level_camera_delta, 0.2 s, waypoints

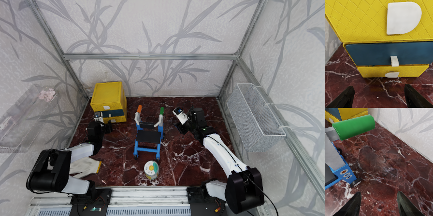R 101 700 473, -47 59 65, 72 -18 68, 57. L -376 779 517, -16 40 90, 99 4 16, 73. Camera 903, 1 77 64, 100 -1 0

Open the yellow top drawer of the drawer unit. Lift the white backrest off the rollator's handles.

R480468468494480499497 L504474510506499499494
